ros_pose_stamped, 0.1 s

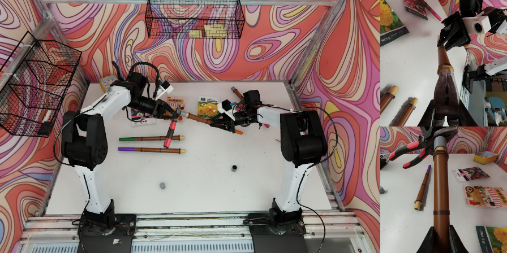R 376 -87 126, 2 96 -29, 100 -1 1, 19. L 365 69 188, -9 -90 -44, -54 -33 78, 25. Camera -144 14 854, 57 -1 -82, -1 -100 1
right_pose: {position: {x: 0.3759, y: -0.0875, z: 0.1259}, orientation: {x: -0.570, y: -0.567, z: -0.427, w: 0.414}}
right_gripper: {position: 0.0185}
left_pose: {position: {x: 0.3653, y: 0.0685, z: 0.1884}, orientation: {x: 0.806, y: -0.262, z: 0.114, w: 0.518}}
left_gripper: {position: 0.0250}

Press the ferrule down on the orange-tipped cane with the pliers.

right_pose: {position: {x: 0.3758, y: -0.0875, z: 0.1259}, orientation: {x: -0.570, y: -0.567, z: -0.427, w: 0.415}}
right_gripper: {position: 0.0000}
left_pose: {position: {x: 0.3650, y: 0.0695, z: 0.1907}, orientation: {x: 0.806, y: -0.266, z: 0.117, w: 0.515}}
left_gripper: {position: 0.0000}
